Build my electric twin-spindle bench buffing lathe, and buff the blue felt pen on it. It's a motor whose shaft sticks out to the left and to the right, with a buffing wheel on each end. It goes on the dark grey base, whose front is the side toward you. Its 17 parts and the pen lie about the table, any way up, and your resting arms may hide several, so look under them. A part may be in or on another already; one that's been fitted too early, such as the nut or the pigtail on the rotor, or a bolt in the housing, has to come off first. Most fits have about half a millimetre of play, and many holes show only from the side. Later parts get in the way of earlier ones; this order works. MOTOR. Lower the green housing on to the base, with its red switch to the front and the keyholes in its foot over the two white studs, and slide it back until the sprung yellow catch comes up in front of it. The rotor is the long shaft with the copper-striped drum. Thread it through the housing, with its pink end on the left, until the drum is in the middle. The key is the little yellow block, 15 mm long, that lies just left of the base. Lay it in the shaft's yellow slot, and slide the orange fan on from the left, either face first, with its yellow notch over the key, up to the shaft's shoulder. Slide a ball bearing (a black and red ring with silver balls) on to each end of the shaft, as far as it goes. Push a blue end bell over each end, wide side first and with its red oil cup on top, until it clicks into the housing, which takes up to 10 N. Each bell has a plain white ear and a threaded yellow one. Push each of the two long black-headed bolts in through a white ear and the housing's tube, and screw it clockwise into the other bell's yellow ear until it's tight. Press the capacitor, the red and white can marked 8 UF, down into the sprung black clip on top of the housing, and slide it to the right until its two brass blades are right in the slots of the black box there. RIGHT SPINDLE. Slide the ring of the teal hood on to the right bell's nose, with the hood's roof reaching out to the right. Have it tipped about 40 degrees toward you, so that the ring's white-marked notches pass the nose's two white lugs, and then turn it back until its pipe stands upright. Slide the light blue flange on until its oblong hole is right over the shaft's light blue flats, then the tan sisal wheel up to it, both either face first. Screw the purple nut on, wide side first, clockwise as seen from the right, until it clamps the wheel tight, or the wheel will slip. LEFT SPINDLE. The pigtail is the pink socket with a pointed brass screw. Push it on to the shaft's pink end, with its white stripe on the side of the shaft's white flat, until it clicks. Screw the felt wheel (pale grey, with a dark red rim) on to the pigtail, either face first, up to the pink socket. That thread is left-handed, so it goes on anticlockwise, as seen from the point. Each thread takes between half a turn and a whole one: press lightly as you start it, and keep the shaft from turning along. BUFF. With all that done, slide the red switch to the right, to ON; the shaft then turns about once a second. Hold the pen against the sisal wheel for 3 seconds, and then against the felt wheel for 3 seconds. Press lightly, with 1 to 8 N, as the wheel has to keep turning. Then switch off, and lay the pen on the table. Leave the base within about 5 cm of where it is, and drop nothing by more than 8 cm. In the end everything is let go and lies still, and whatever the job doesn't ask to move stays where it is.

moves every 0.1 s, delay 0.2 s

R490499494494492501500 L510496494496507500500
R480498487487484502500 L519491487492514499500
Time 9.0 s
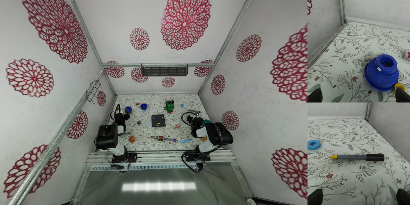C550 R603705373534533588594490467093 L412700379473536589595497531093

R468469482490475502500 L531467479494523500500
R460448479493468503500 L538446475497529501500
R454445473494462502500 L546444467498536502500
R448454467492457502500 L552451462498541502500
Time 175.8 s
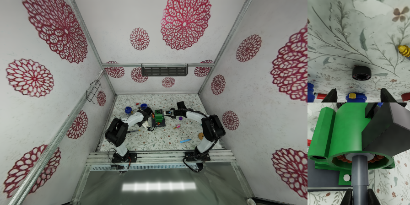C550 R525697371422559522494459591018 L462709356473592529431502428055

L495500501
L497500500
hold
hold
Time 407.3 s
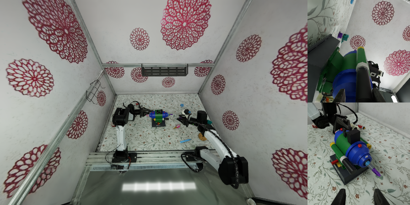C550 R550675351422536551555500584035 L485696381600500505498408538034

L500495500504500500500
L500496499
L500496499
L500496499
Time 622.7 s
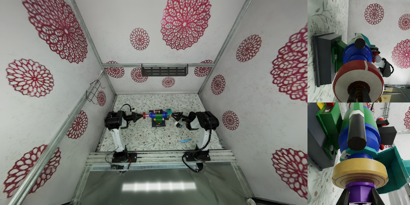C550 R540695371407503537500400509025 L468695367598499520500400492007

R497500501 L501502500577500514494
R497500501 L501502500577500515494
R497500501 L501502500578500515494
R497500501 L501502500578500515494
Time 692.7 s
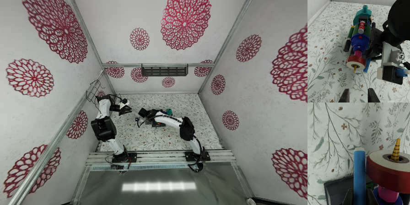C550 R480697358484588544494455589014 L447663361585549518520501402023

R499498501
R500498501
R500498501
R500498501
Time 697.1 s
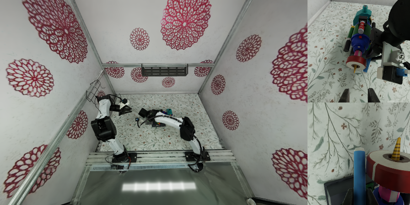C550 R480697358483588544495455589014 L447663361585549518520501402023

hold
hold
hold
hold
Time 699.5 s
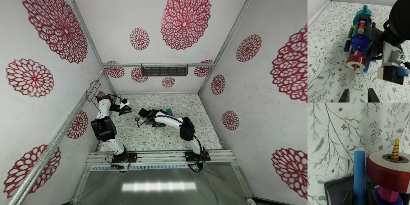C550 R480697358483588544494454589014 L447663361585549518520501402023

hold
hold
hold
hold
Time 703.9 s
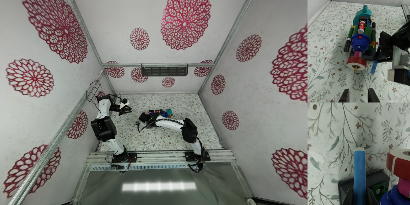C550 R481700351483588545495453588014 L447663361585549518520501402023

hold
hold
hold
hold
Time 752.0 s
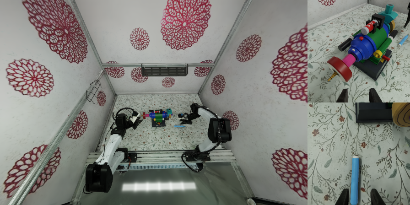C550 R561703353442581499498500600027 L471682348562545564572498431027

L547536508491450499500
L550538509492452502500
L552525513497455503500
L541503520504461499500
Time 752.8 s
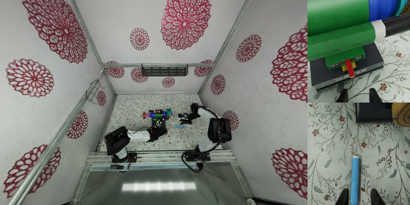C550 R561703353442581499498500600027 L512705344521564574597496476027

L487499506503492505500
L490499506503494505500
L491498506503495505500
L494499505502496504500
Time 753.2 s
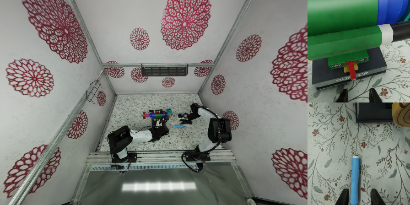C550 R561703353442581499498500600027 L509705345516564575598496482027

L496499503501498503500
L498500502
hold
hold
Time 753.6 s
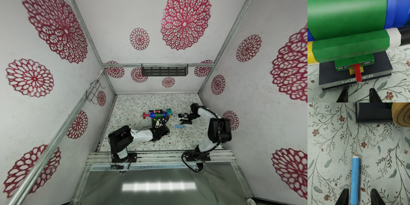C550 R561703353442581499498500600027 L508705346512563577599500485027

hold
hold
hold
hold
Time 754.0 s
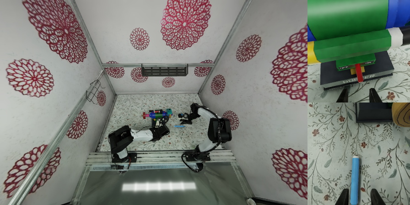C550 R561703353442581499498500600027 L508705346511563577599500485027

hold
hold
hold
hold
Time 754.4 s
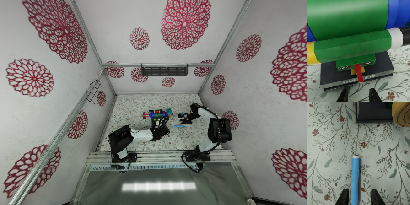C550 R561703353442581499498500600027 L508705346511563577599500485027

hold
hold
hold
hold
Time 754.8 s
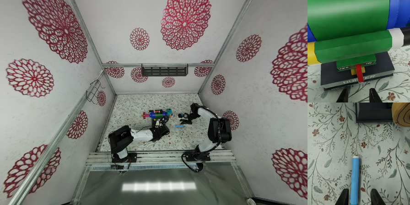C550 R561703353442581499498500600027 L508705346511563577599501485027

hold
hold
hold
hold
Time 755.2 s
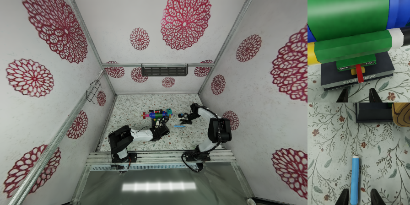C550 R561703353442581499498500600027 L508705346511563577599501485027

hold
hold
hold
L503502507501501498500
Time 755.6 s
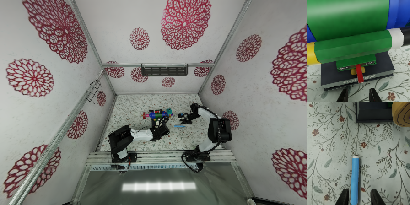C550 R561703353442581499498500600027 L508705346511563577599501485027

L505505514501501498500
L505510519
L504513518501500499500
L505507512
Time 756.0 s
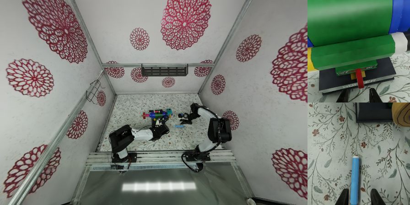C550 R561703353442581499498500600027 L507707349511563577599501486027

L506500506501501497500
L506495502501501497500
L504496501
L503497501
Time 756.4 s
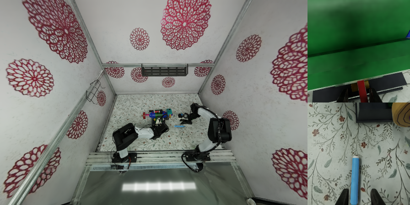C550 R561703353442581499498500600027 L508710352511563577599501486027

L502497501
L502498500
L501498500
L501498500
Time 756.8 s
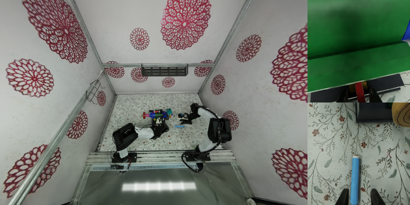C550 R561703353442581499498500600027 L508709352511563577599500486027

hold
hold
hold
hold
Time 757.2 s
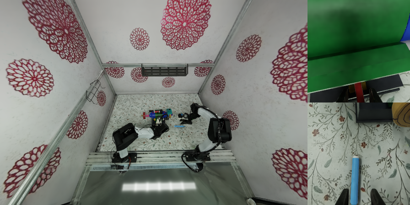C550 R561703353442581499498500600027 L509709352512563577599500486027

hold
L497499500
L493499500
L489499499
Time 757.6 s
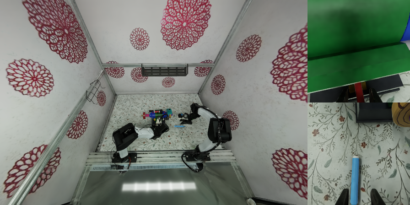C550 R561703353442581499498500600027 L509709352512563577599499486027

L485500498
L482501497
L481502497
L484503497
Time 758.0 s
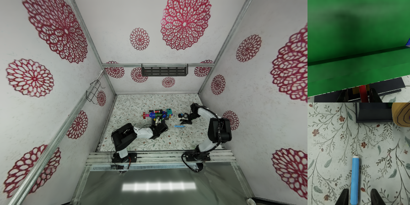C550 R561703353442581499498500600027 L507708353513562577599498486027

L487503497
L490503498
L490503498
L490503498
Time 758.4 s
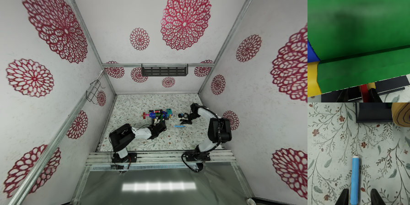C550 R561703353442581499498500600027 L505708353514562577599497485027

L490503498
L491503498
L492503498
L493503499500499503500
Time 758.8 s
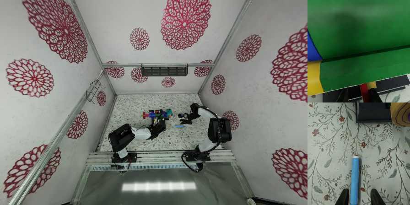C550 R561703353442581499498500600027 L505708352514562577599496484028

L493503499500499503500
L493503499500499503500
L493503499500499503500
L493503499500499503500
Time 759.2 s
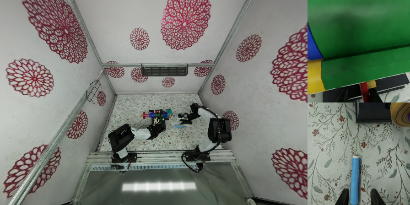C550 R561703353442581499498500600027 L505708352515561577599496484028

L494503499500498503500
L494503499500498503500
L494503499500498503500
L494503499500498503500
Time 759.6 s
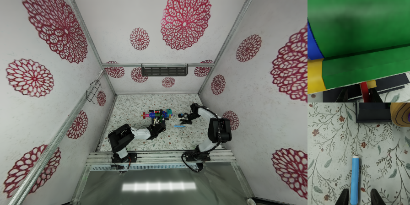C550 R561703353442581499498500600027 L505708352515561578599496484028

L494503499500498503500
L494503499500498503500
L499504498499498504500
L504504496499499504500
L502499490499499504500
L501496485499499504500
L503486477499504503500
L507476472500509501500
L504472475500519499500
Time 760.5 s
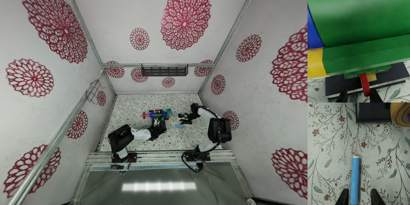C550 R561703353442581499498500600027 L503708348511563577599502484029

L504474479500528496500
L495474483501540493500
L491469486503549488500
L487454490510555482500
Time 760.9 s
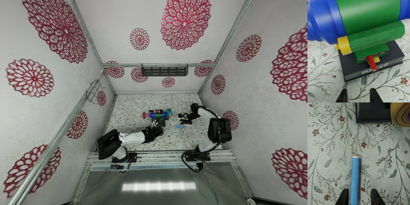C550 R561703353442581499498500600027 L494701341520564575595507469029

L489439491516560478500
L484433500521554480500
L475434505522549484500
L472444507518540487500
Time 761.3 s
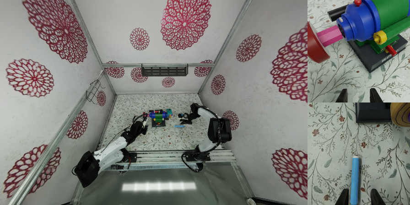C550 R561703353442581499498500600027 L476691344548555569583498444029

L474442510517534487500
L497443505518530487500
L519454497517528490500
L530466491514525491500
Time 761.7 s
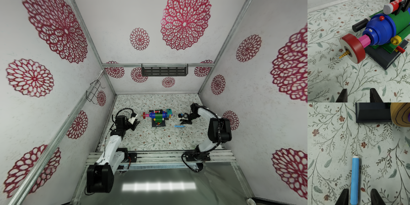C550 R561703353442581499498500600027 L457685350559549564576496435029

L524467495513519492500
L520468499513515493500
L518468501512513494500
L515470502511511494500
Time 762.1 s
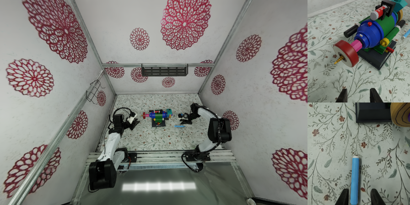C550 R561703353442581499498500600027 L461684347567546558567495426029

L512474503510509495500
L509484501507507495500
L506491499504505496500
L504495499502503498500
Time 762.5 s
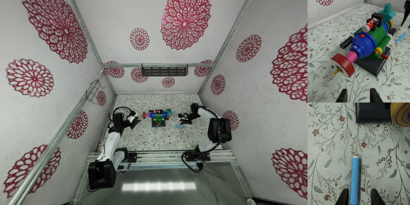C550 R561703353442581499498500600027 L464677348573539556562499421029

L502498499
hold
hold
hold
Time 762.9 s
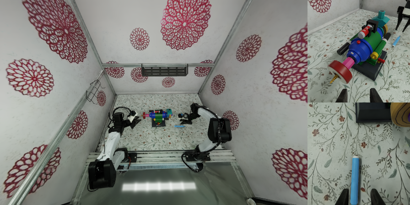C550 R561703353442581499498500600027 L465676348575536555559500419029

hold
hold
hold
hold
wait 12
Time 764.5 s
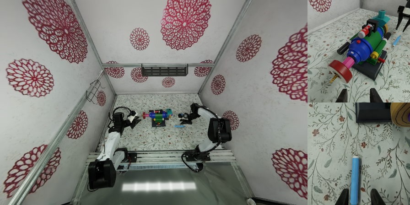C550 R561703353442581499498500600027 L465676348575537555559500420029

done
